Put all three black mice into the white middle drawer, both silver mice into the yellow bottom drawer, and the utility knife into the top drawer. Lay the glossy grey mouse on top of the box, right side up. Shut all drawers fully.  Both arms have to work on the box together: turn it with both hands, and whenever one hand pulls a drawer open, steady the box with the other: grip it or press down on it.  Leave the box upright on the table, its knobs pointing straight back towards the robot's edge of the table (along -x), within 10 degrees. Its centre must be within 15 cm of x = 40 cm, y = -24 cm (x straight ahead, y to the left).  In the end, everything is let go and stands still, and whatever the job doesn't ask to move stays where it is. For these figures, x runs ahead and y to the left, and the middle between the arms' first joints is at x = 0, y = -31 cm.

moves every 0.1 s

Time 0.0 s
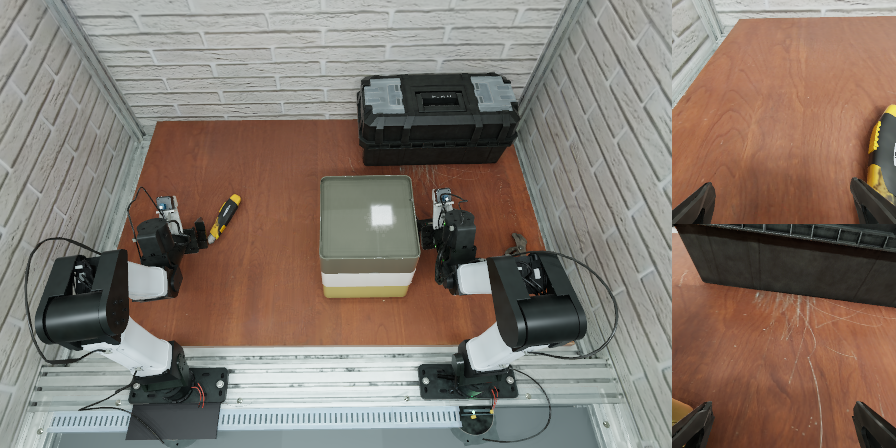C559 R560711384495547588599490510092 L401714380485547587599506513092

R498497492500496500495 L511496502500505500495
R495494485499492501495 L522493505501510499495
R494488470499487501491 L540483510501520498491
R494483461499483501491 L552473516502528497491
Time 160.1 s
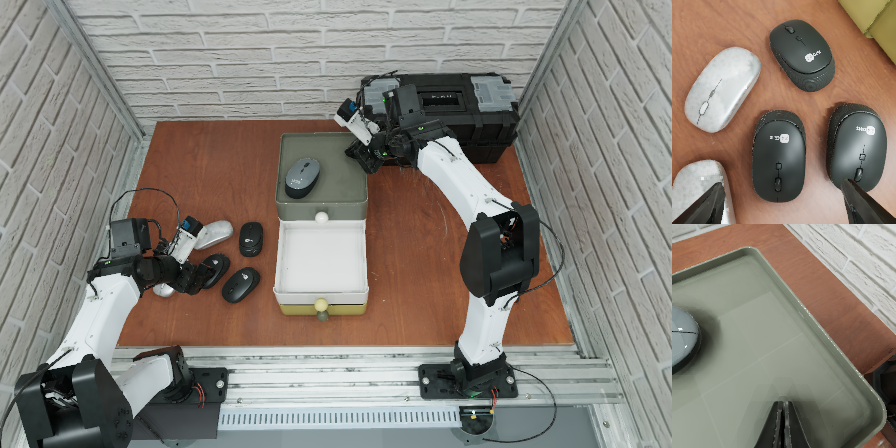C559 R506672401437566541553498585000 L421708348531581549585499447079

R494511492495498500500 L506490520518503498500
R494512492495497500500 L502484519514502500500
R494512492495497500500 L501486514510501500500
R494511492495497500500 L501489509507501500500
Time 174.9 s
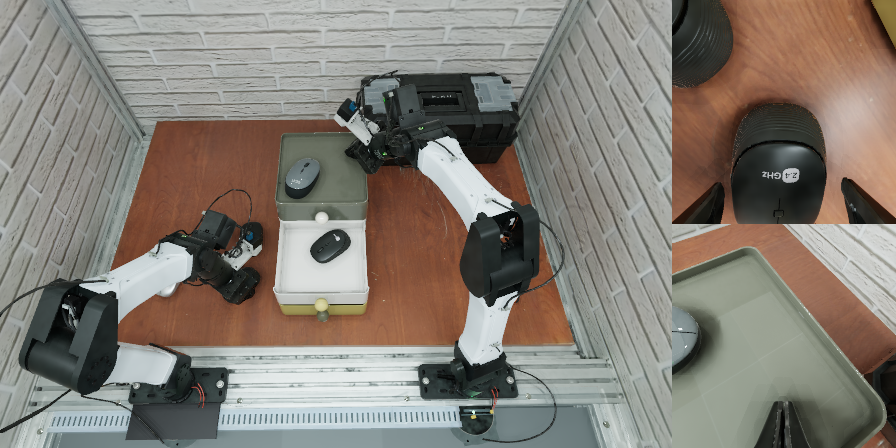C559 R506672401437566541553498585000 L441722341518598513580494440080

R494511492495497500500 L502503507
R494512492495498500500 L502502505
R494512492495498500500 L501502503
R494511492495498500500 L501502502500500500495
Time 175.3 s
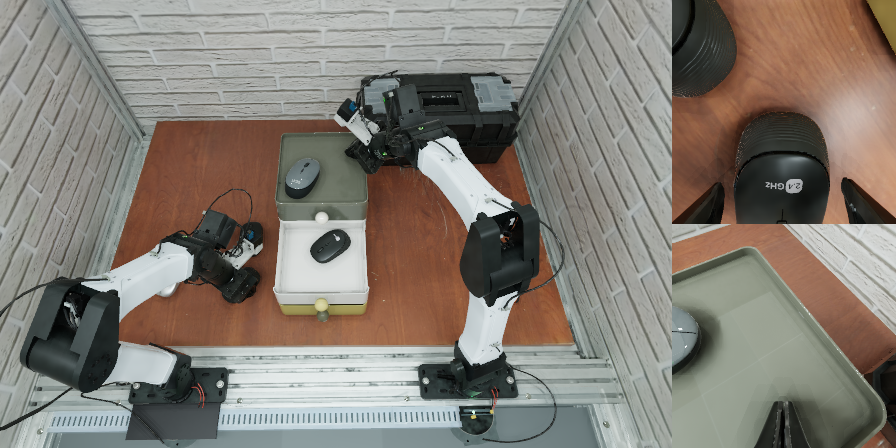C559 R506672401437566541553498585000 L441722342518597514580494440079

R494511492495497500500 L500502501500500500495
R494512492495497500500 L500501501500500500491
R494512492495497500500 L500501501500500500491
R494511492495498500500 L500500500500500500491
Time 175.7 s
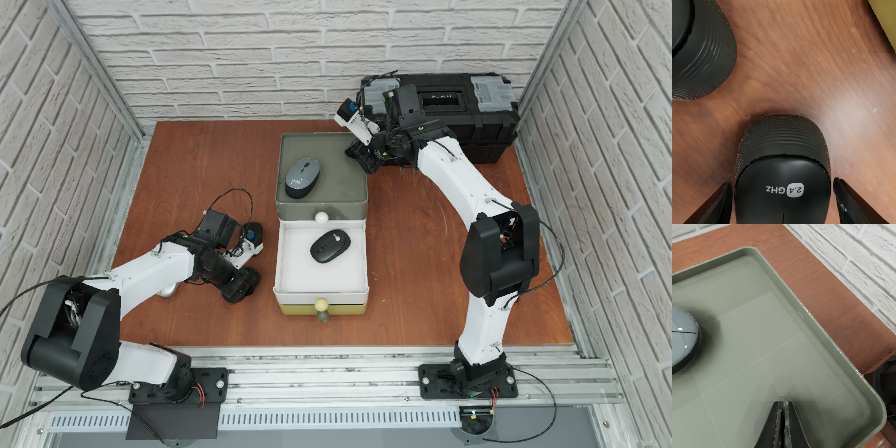C559 R506672401437566541553498585000 L441723342518597514580494440069

R494511492495498500500 L500500500500500500491
R494512492495498500500 L500500500500500500491
R494512492495497500500 L500500500500500500491
R494512492495497500500 L500500500500500500491
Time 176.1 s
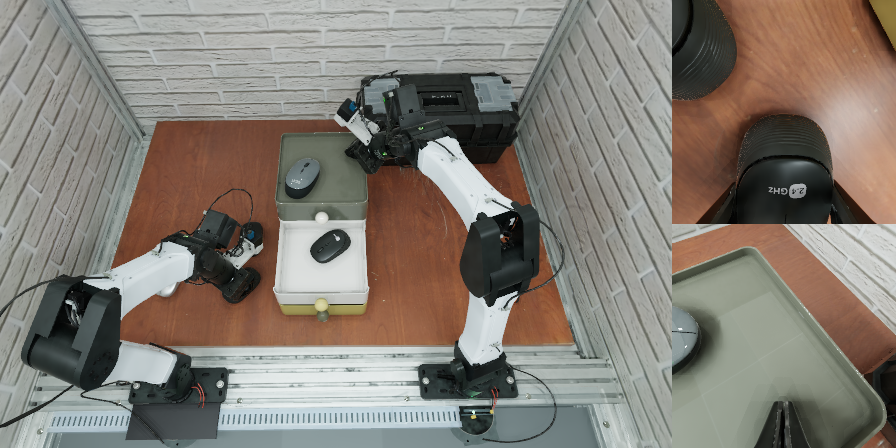C559 R506672401437566541553498585000 L441723342518597514580494440058

R494511492495497500500 L500500500500500500491
R494511492495498500500 L500500500500500500495
R494512492495498500500 L500500500500500500495
R494512492495498500500 L500487500500500500495
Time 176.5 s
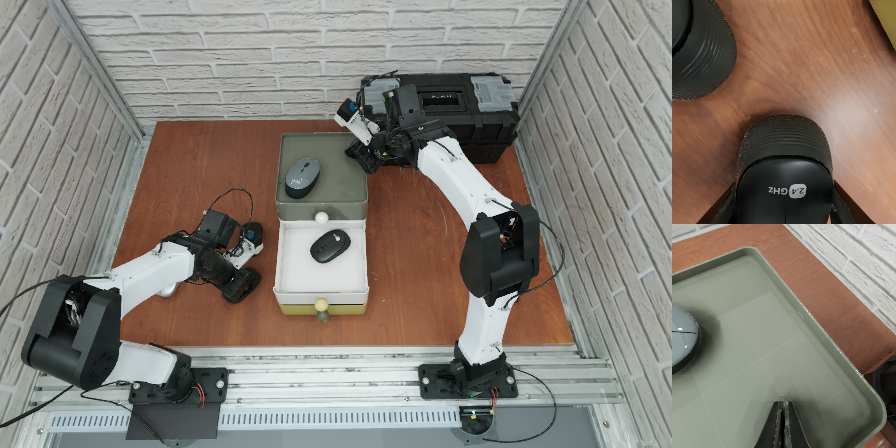C559 R506672401437566541553498585000 L441723342518597514579494440058

R494512492495497500500 L499475501500500500506
R494512492495497500500 L500452502
R494512492495497500500 L500432503
R494512492495498500500 L507422499502499499500
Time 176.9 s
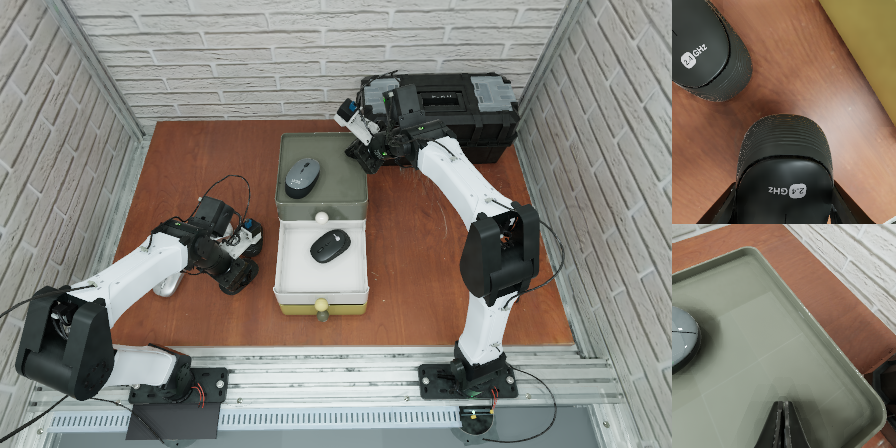C559 R506672401437566541553498585000 L442709345519597516579495439058

R494511492495498500500 L512423491499497500500
R494512492495498500500 L523432482496495501500
R494512492495497500500 L531438478495494502500
R494512492495497500500 L539448479495492503500
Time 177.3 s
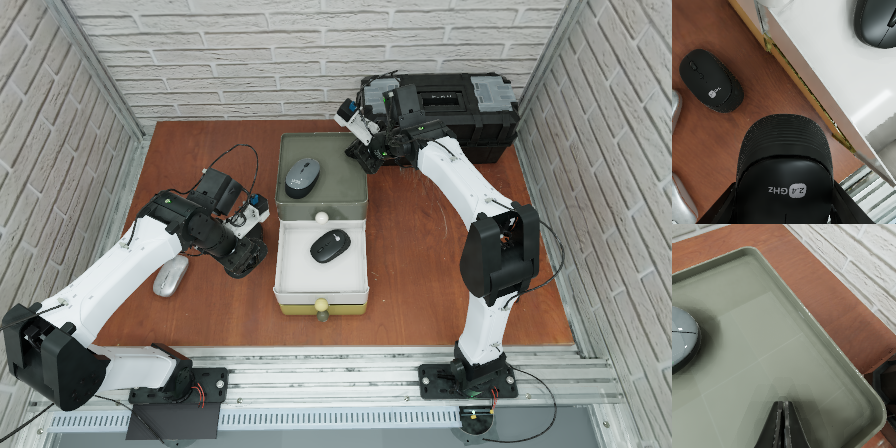C559 R506672401437566541553498585000 L453686343522596518578494438058

R494512492495497500500 L544456483494490504500
R494511492495498500500 L550469487495488505500
R494511492495498500500 L554476490496487504500
R494512492495498500500 L557486494498487504500
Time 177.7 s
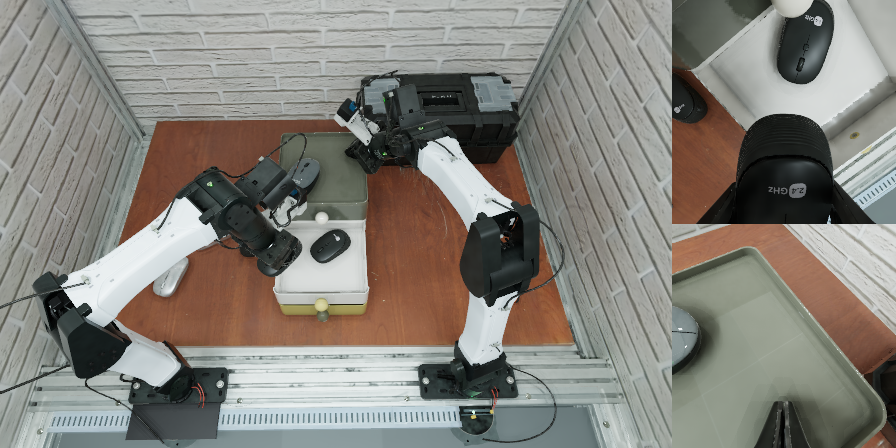C559 R506672401437566541553498585000 L474676339520597514580492440058

R494512492495497500500 L559493498500487503500
R494511492495497500500 L559504502501487503500
R494512492495497500500 L557512505502488502500
R494512492495498500500 L543516506502490502500
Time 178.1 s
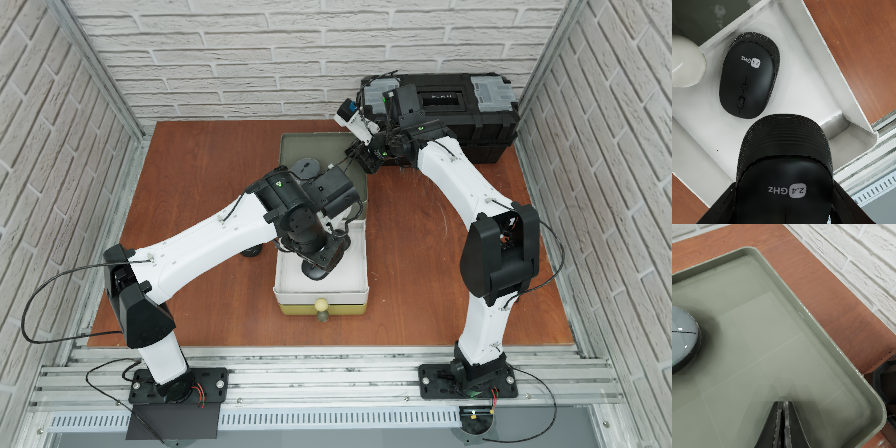C559 R506672401437566541553498585000 L494680338516598512583493445058

R494512492495498500500 L532517508503491501500
R494512492495498500500 L517507508504493499500
R494512492495497500500 L509498509505495498500
R494512492495497500500 L505493508505496498500
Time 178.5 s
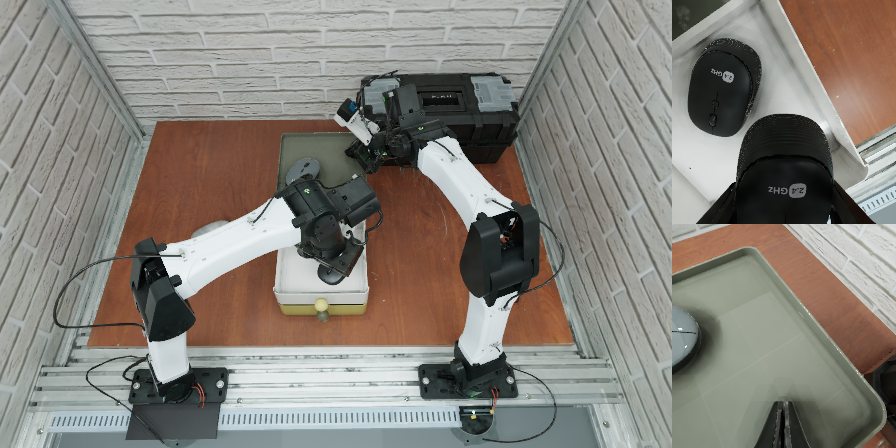C559 R506672401437566541553498585000 L500685339515598512586493449058

R494512492495497500500 L503493506505497499500
R494511492495498500500 L502493506504497499500
R494512492495498500500 L502493505504498499500
R494512492495498500500 L502493505504498499500
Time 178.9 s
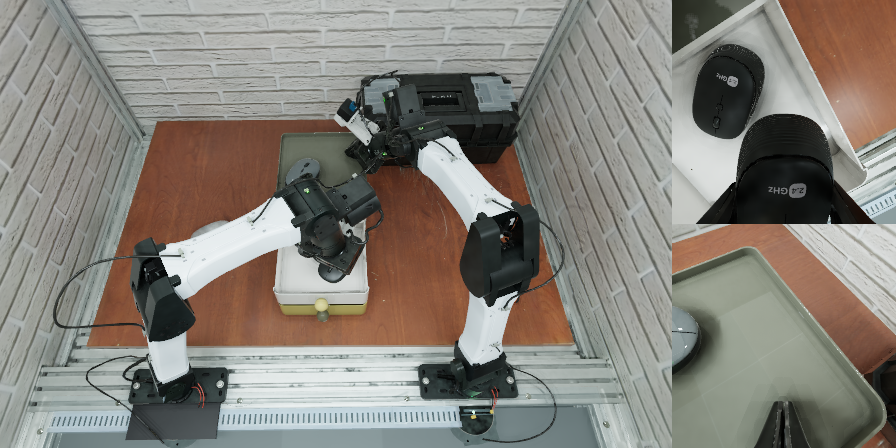C559 R506672401437566541553498585000 L500684340515598514587494450058

R494512492495497500500 L501495503
R494511493495497500500 L500497502
R494512492495497500500
R494512492495498500500
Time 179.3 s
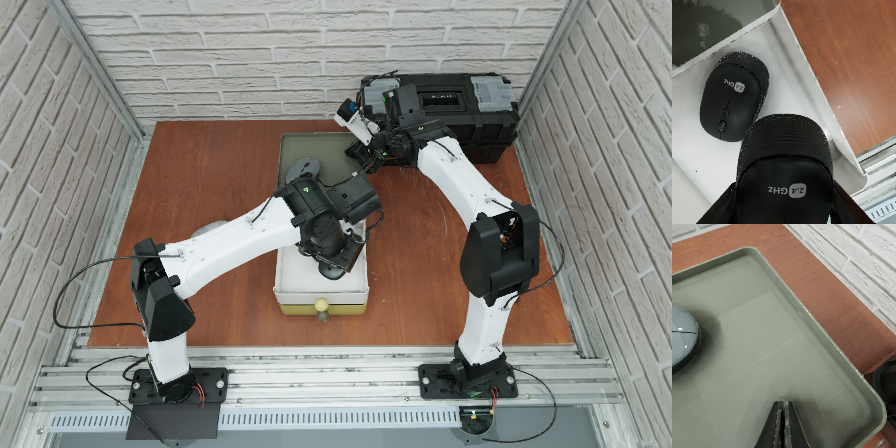C559 R506672401437566541553498585000 L500683341515597517587495452058

R494511492495498500500 L501499499
R494512492495498500500 L500499499
R494512492495497500500
R494512492495497500500
R494512492495497500500
R494512492495498500500
R494511492495498500500 L501509499
R494512492495498500500 L502518498499499500500
R494512492495497500500 L503530497499498500500
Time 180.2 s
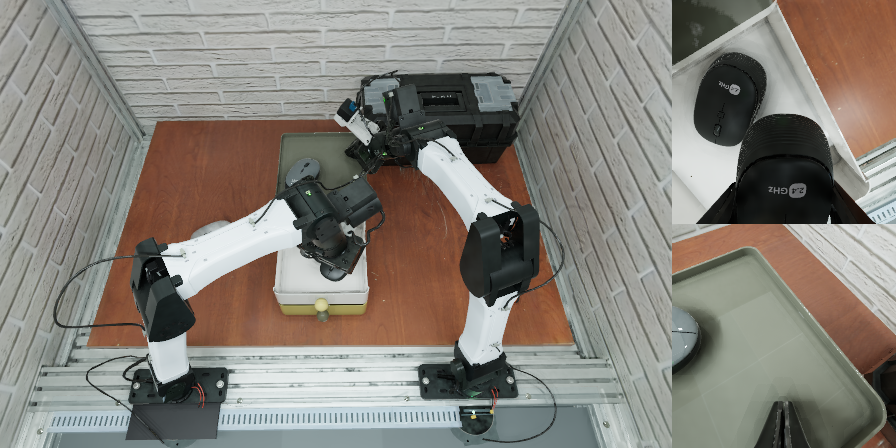C559 R506672401437566541553498585000 L501685341515597517587495451058

R494512492495497500500 L503536496499497500500
R494511492495497500500 L504534497500497499500
R494511492495498500500 L505529499501497498500
R494512492495498500500 L505523502502498498500
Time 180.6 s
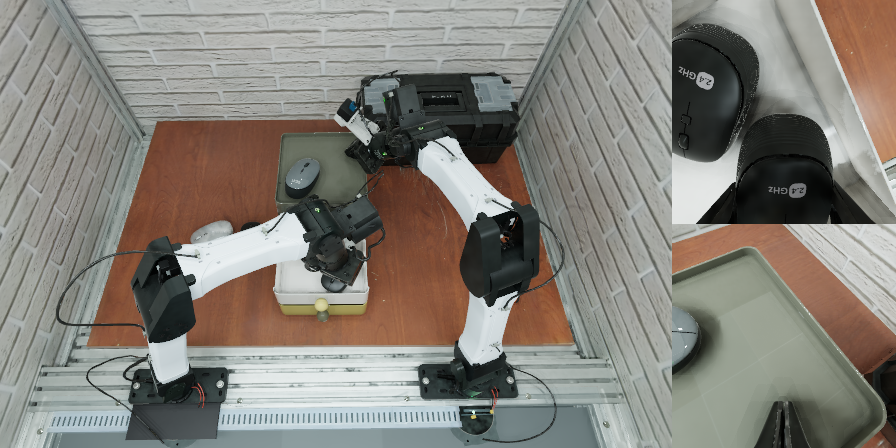C559 R506672401437566541553498585000 L501697339513598515588495453058

R494512492495498500500 L504520503502498498500
R494512492495497500500 L502517502
R494512492495497500500 L501515501
R494511492495497500500 L500511501
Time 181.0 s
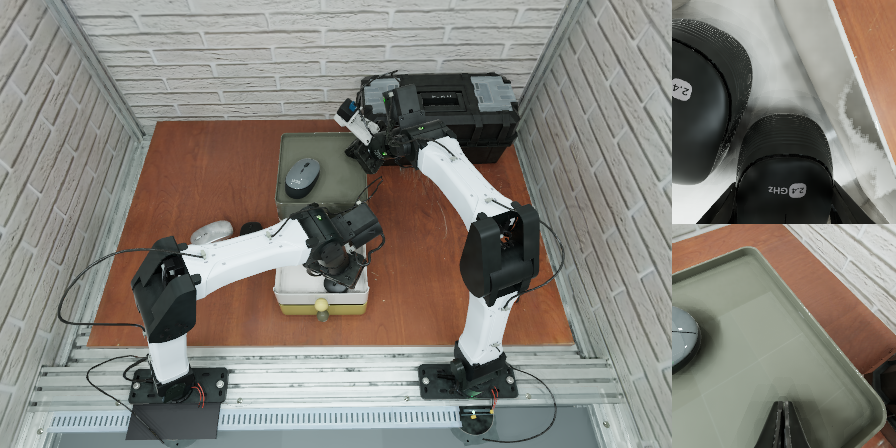C559 R506672401437566541553498585000 L502702340515597517589494454058

R494512492495498500500 L499507500
R494512492495498500500 L498506500
R494512492495498500500 L496506499
R494512492495497500500 L496506499
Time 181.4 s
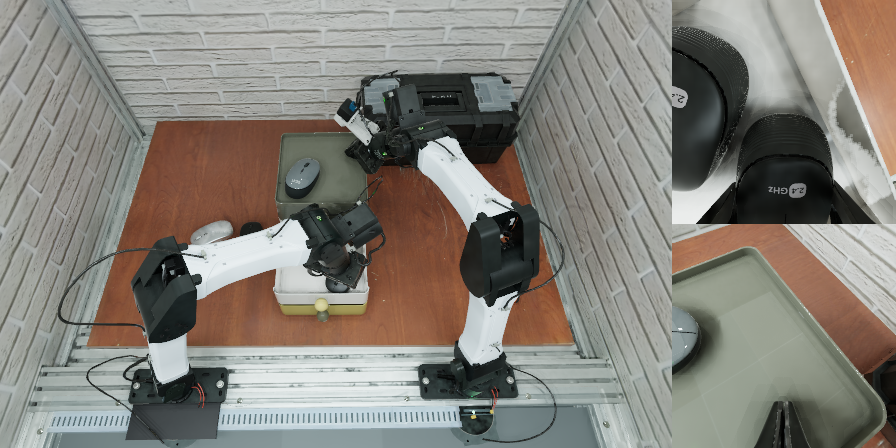C559 R506672401437566541553498585000 L503702340516597518589494454058

R494512492495497500500 L496506498
R494512492495497500500 L496505498
R494512492495498500500 L497504499
R494511492495498500500 L498503499
R494511492495498500500 L498503499
R494512492495497500500 L498503499
R494512492495497500500 L498503499
R494512492495497500500 L498503499
R494512492495498500500 L498503499
R494512492495498500500 L498503499
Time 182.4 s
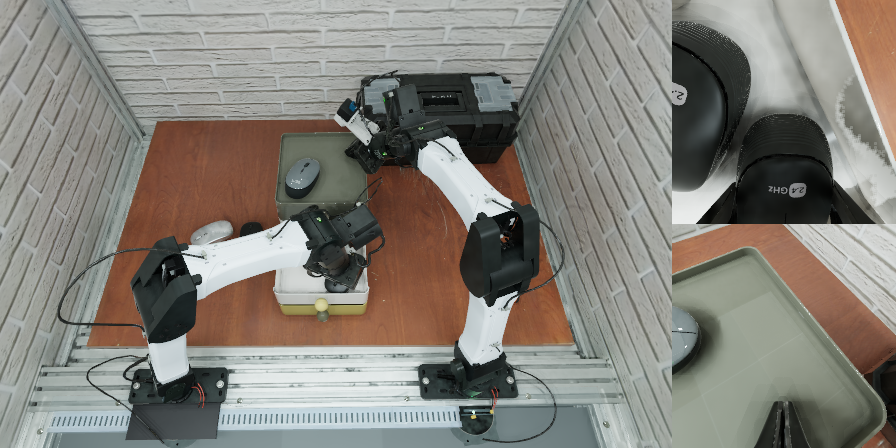C559 R506672401437566541553498585000 L502702340516597518589494455058

R494511492495498500500 L498503499
R494511492495497500500 L498503499
R494512492495497500500 L498503499
R494511492495497500500 L499500500
R494512492495498500500 L499496502
R494512492495498500500 L500496502499500501514
R494512492495498500500 L501496502499500500512
R494512492495497500500 L502496501500501500507
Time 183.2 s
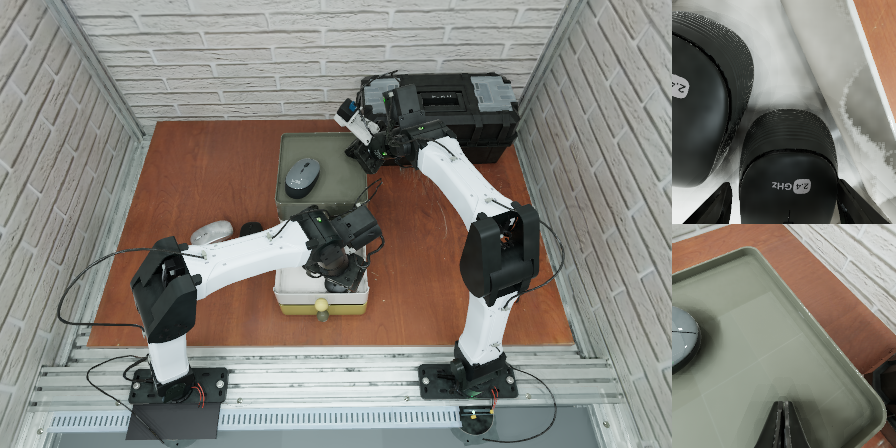C559 R506672401437566541553498585000 L502703339514598517589495455069

R494512492495497500500 L505495503
R494511492495497500500 L505495503
R494511492495498500500 L505495503
R494512492495498500500 L505485503
R494512492495498500500 L504475503
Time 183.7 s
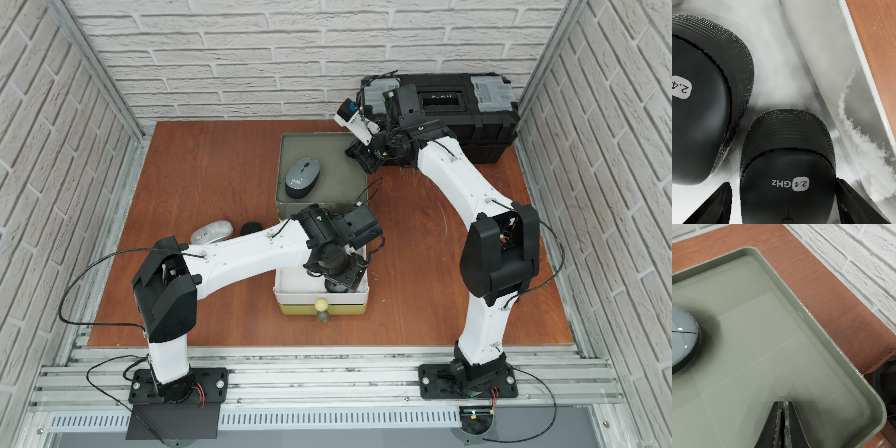C559 R506672401437566541553498585000 L502701340514597517589495455069

R494512493495497500500 L501457502
R494512492495497500500 L497445501
R494511492495497500500 L481443502499500501509
R494511492495498500500 L465448502498500502509
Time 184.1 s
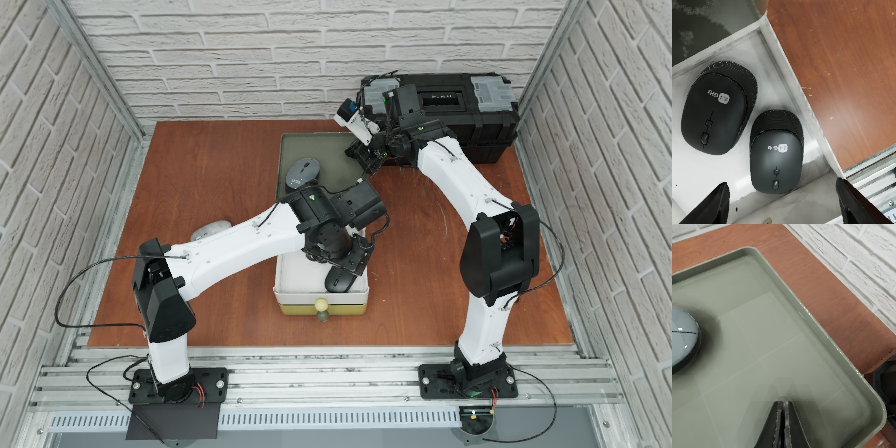C559 R506672401437566541553498585000 L503685342518596519589493455075

R494511492495498500500 L443466505497500504505
R494511492495498500500 L430470505498501503500
R494512492495497500500 L426474507
R494512492495497500500 L428480508499504498500
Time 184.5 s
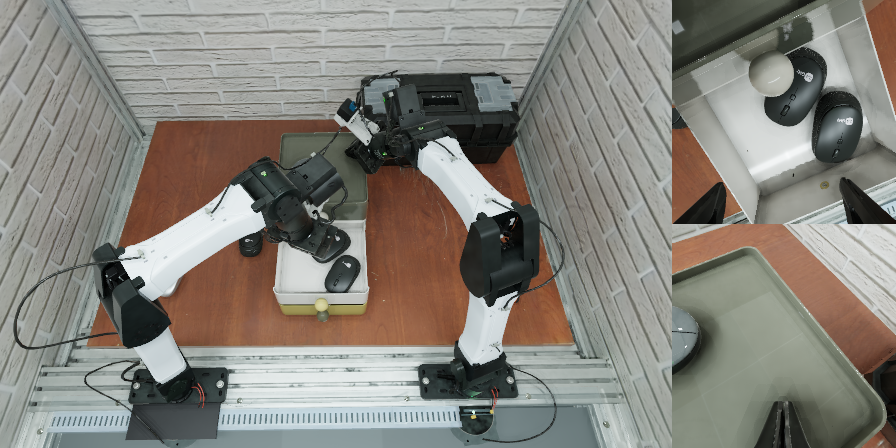C559 R506672401437566541553498585000 L485678346513597519591496458077

R494512492495497500500 L433491513499501499500
R494511492495498500500 L438498516499499500500
R494511492495498500500 L442506520500497501500
R494512492495498500500 L445509524501496501500
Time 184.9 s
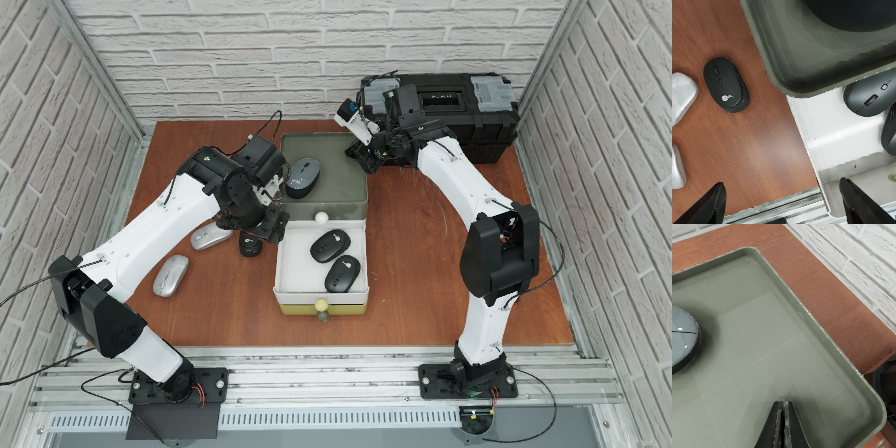C559 R506672401437566541553498585000 L459678353507598517594499466078

R494512492495497500500 L451516530502494501500
R494512492495497500500 L459521536504493500500
R494512492495497500500 L472532540505493500500
R494512492495498500500 L481542545505494501500
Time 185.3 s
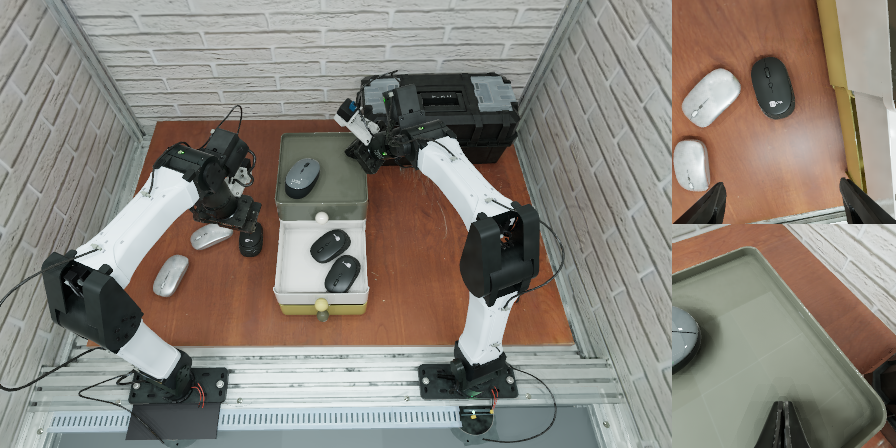C559 R506672401437566541553498585000 L444686363502599517597502477078

R494512492495498500500 L493550543504497500500
R494512492495498500500 L500551539505500499500
R494512492495497500500 L504540529506501498500
R494512492495497500500 L506528522506501498500
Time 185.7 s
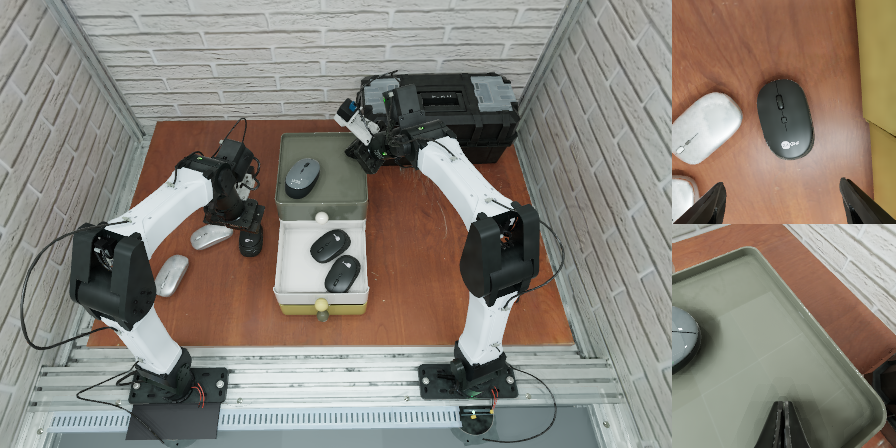C559 R506672401437566541553498585000 L443703371500599516598503479078

R494511492495497500500 L505514517506501498500
R494511492495498500500 L503506512505501498500
R494511492495498500500 L501502507504501498500
R494512492495498500500 L500501504
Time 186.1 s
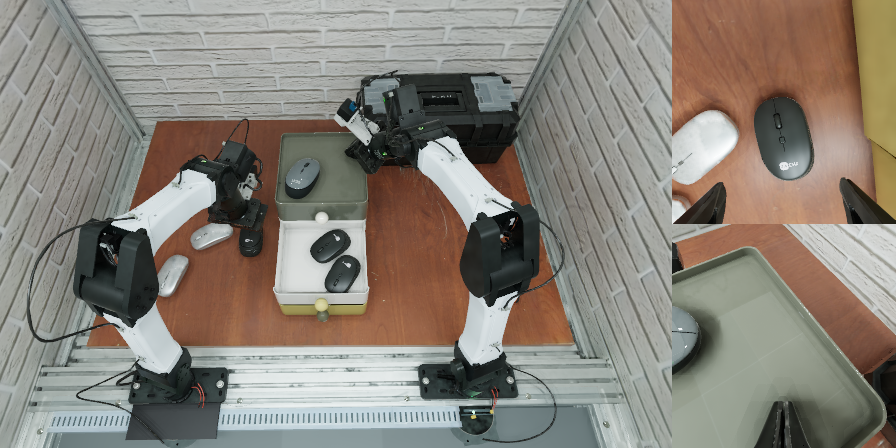C559 R506672401437566541553498585000 L444705374501598519598503478078

R494512492495497500500 L500501503
R494512492495497500500 L500500503
R494511492495497500500
R494511492495498500500
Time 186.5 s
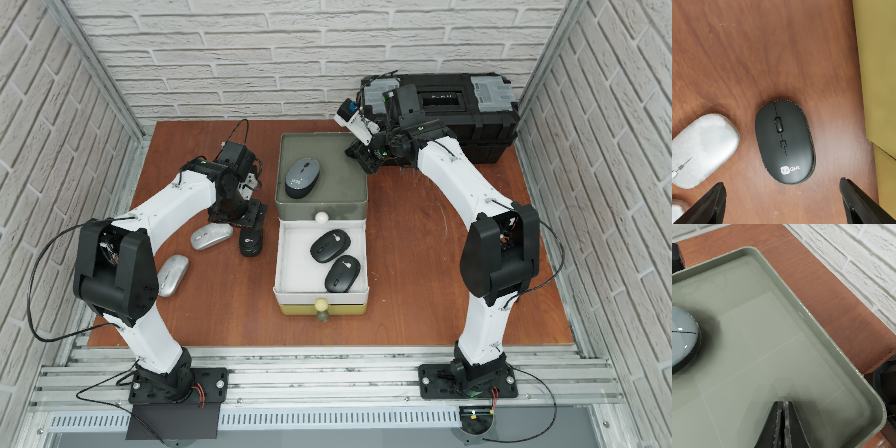C559 R506672401437566541553498585000 L443706374502598520598503478078

R494511492495498500500
R494511492495498500500
R494512492495497500500 L501498499
R494512492495497500500 L501498499
R494512492495497500500 L501498499
R494512492495498500500 L500498499
R494512492495498500500 L500498500
R494512492495498500500 L500502499499489500500
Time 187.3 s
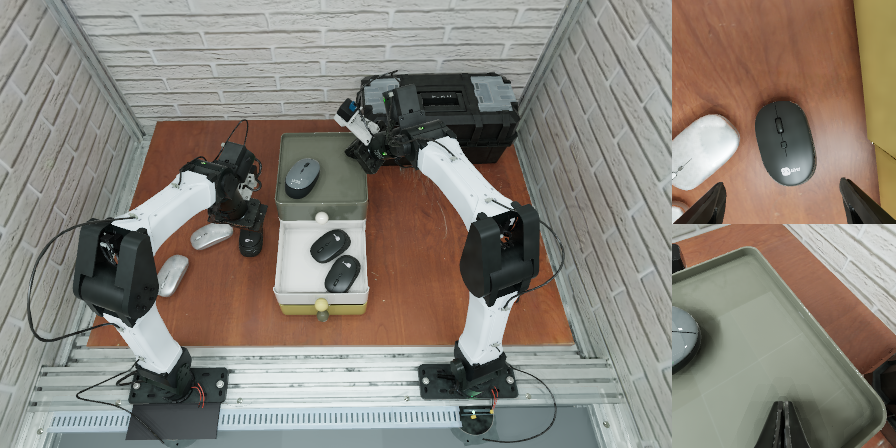C559 R506672401437566541553498585000 L443706374502598520598503478078

R494512492495497500500 L501505499497479500500
R494512492495497500500 L501516499496475500500
R494512492495497500500 L501527499495476501500
R494512492495498500500 L501536500496483502500
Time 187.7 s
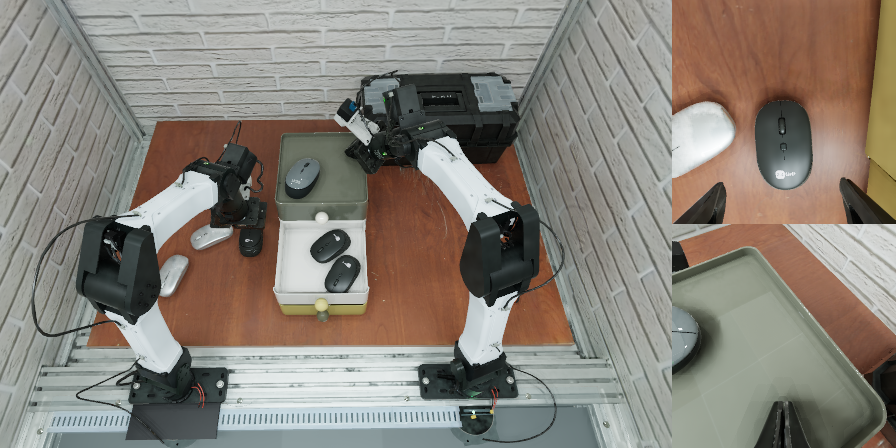C559 R506672401437566541553498585000 L444709374500598518600500498078

R494511492495498500500 L500540500497489503500
R494512492495498500500 L499537500498494503500
R494512492495497500500 L500532503500496503500
R494512492495497500500 L501526504501498503500
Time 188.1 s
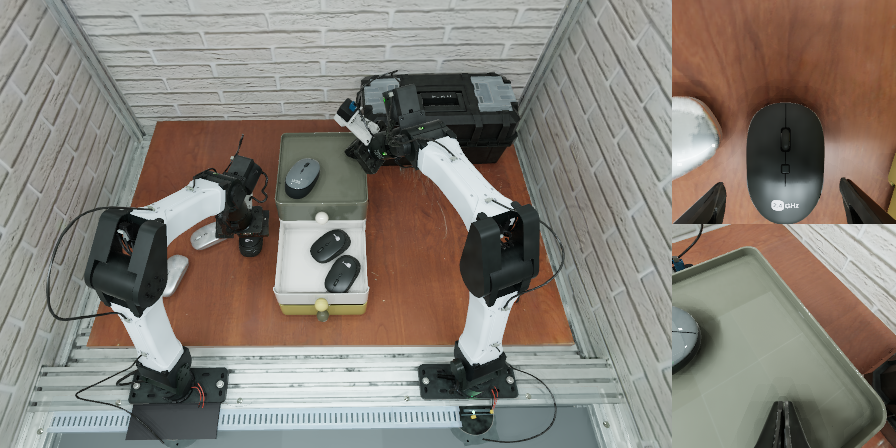C559 R506672401437566541553498585000 L443718373499599516600500504078

R494512492495497500500 L501522503500498503500
R494512492495498500500 L500517503500499503500
R494512492495498500500 L500513502499499503500
R494512492495498500500 L499511500499499503500
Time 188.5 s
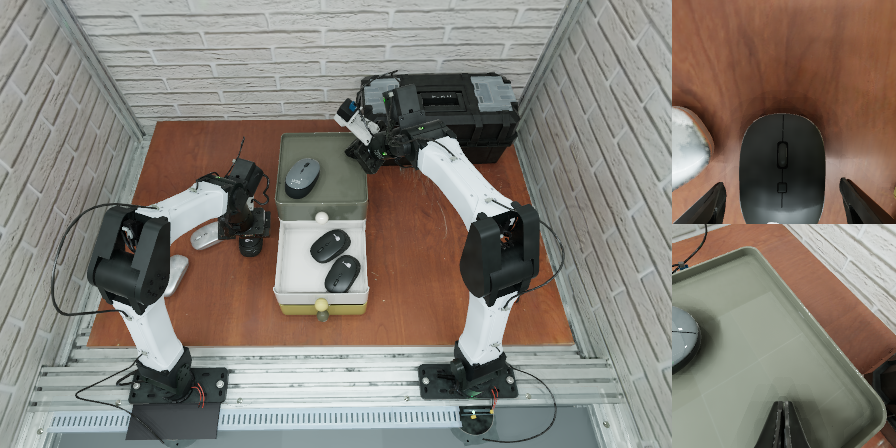C559 R506672401437566541553498585000 L444720374499598518600500505078

R494512492495497500500 L499511499498499503500
R494512492495497500500 L498511498498499503495
R494512492495497500500 L498511498498499504495
R494512492495498500500 L499509497498499503491
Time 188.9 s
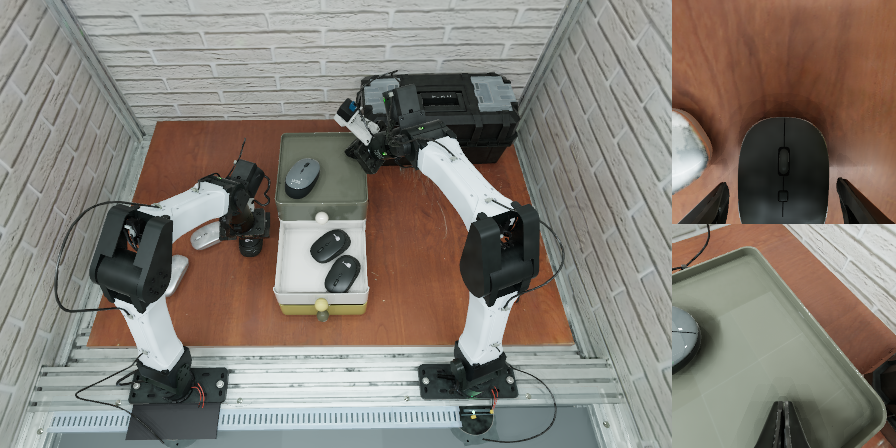C559 R506672401437566541553498585000 L444722374498599517600501505072

R494512492495498500500 L499505498499500502491
R494512492495498500500 L499502499500500501491
R494512492495497500500 L499500500500500501491
R494511492495497500500 L499500500500500500491
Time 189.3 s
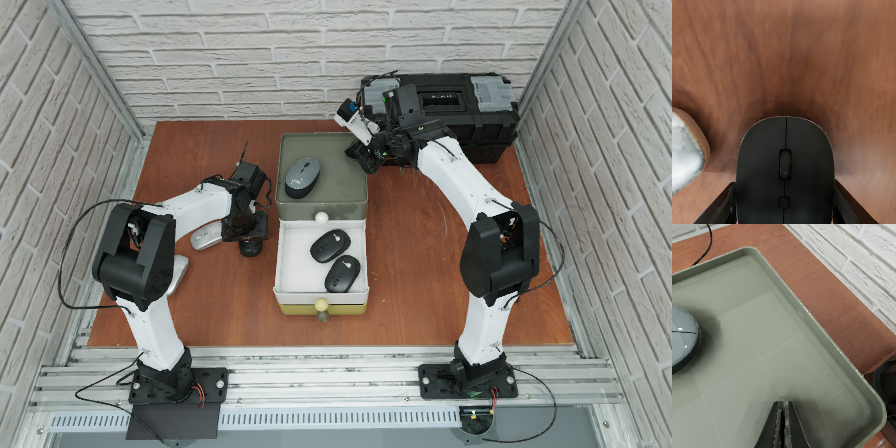C559 R506672401437566541553498585000 L443723374496599516600503505060

R494512492495497500500 L500500500500500500491
R494511492495498500500 L500500500500500500491
R494512492495498500500 L500500500500500500495
R494512492495498500500 L500500500500500500495
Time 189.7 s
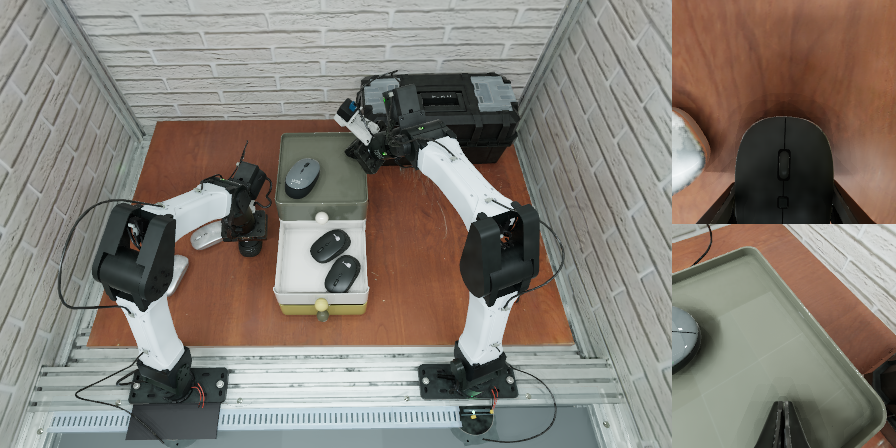C559 R506672401437566541553498585000 L443723374496599516600503505058

R494512492495497500500 L500491500500500500495
R494511492495497500500 L499483500500500500506
R494512492495497500500 L499465501
R494511492495498500500 L499447503
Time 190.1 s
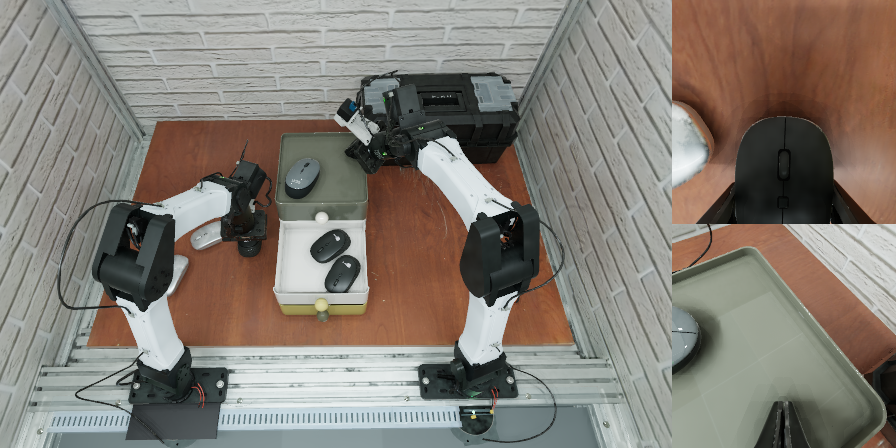C559 R506672401437566541553498585000 L443721374496599514600504505058

R494512492495498500500 L500430498502497499500
R494511492495498500500 L499421488503495499500
R494512492495497500500 L501422470502492499500
R494512492495497500500 L504429456500490500500
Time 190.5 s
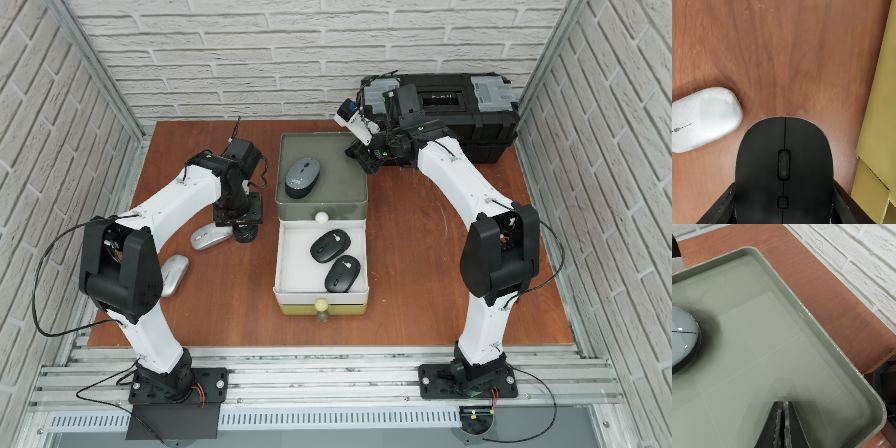C559 R506672401437566541553498585000 L445701372496598518599502510058

R494512492495497500500 L513438447498489500500
R494512492495498500500 L518444445498487500500
R494511492495498500500 L526452446499486500500
R494512492495498500500 L530458447500485500500
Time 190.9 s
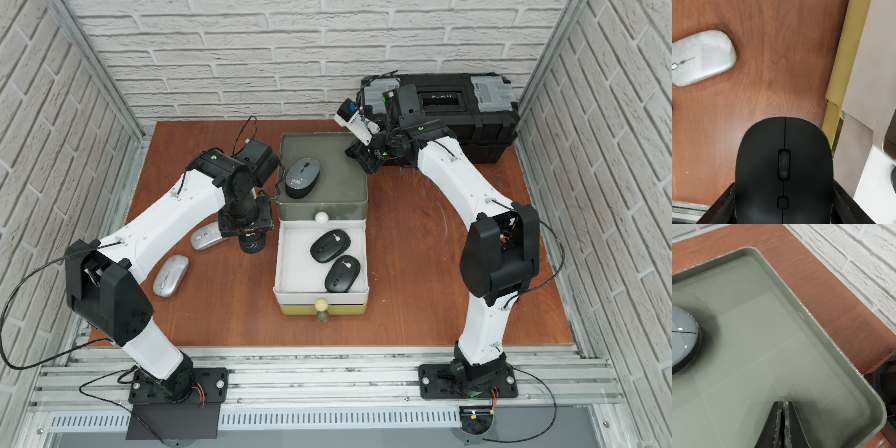C559 R506672401437566541553498585000 L455687357495599516599503517058

R494512492495497500500 L537467451500484500500
R494512492495497500500 L541473456500483500500
R494512492495497500500 L544484464500482500500
R494512492495498500500 L545496471500481502500
